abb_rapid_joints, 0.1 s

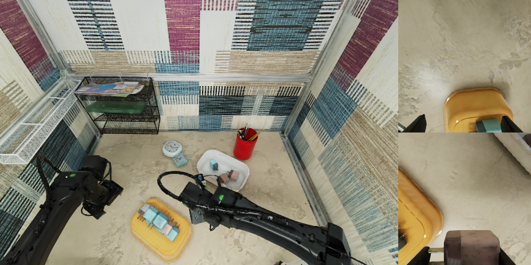R joints 60 87 77 -62 17 43, 213 -45 163, 39 10 -92, 24 -97 0, 61. L joints 0 74 66 -71 0 -57, 247 302 151, 18 0 -98, 82 -55 15, 74. Camera -44 -18 840, 69 -2 -73, -2 -100 1
T_ROB_R: MoveAbsJ [59.8,87.3,76.8,-61.6,17.0,42.7], vmax, fine, tool0;
T_ROB_R: g_MoveTo 60.6;
T_ROB_L: MoveAbsJ [-0.3,73.9,65.8,-70.6,0.0,-57.4], vmax, fine, tool0;
T_ROB_L: g_MoveTo 74.2;

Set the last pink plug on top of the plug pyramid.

T_ROB_R: MoveAbsJ [64.3,94.5,91.6,-68.3,14.1,34.2], vmax, fine, tool0;
T_ROB_R: g_MoveTo 19.8;
T_ROB_L: g_MoveTo 74.5;
